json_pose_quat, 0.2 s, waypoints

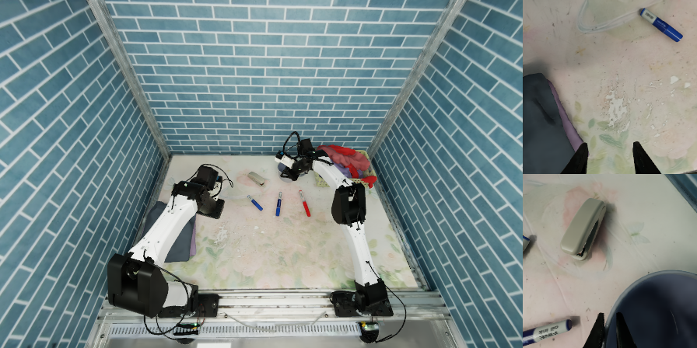R 551 -58 78, 24 58 -78, 90 -43 -4, 11. L 289 231 175, 31 -8 -95, -25 -97 0, 42. Camera -125 69 895, 64 -2 -77, -1 -100 2
{"right": {"position": [0.551, -0.058, 0.078], "rotation": [0.193, -0.800, -0.498, -0.273], "gripper": 0.011}, "left": {"position": [0.289, 0.231, 0.175], "rotation": [0.019, 0.979, -0.125, 0.162], "gripper": 0.042}}

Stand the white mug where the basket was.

{"right": {"position": [0.569, -0.054, 0.078], "rotation": [0.172, -0.783, -0.508, -0.315], "gripper": 0.000}, "left": {"rotation": [0.017, 0.978, -0.123, 0.165], "gripper": 0.043}}
